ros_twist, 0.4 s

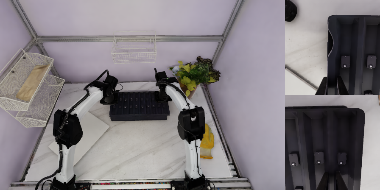R 471 -192 115, 27 0 -96, 1 -100 0, 12. L 467 129 115, 34 1 -94, 1 -100 -1, 11. Camera -121 -55 905, 63 -2 -77, -2 -100 0

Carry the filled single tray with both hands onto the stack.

right_twist: {linear: {x: 0.028, y: 0.010, z: -0.043}, angular: {x: 0.00, y: 0.01, z: 0.01}}
right_gripper: {position: 0.000}
left_twist: {linear: {x: 0.028, y: 0.006, z: -0.042}, angular: {x: 0.00, y: 0.00, z: 0.00}}
left_gripper: {position: 0.000}
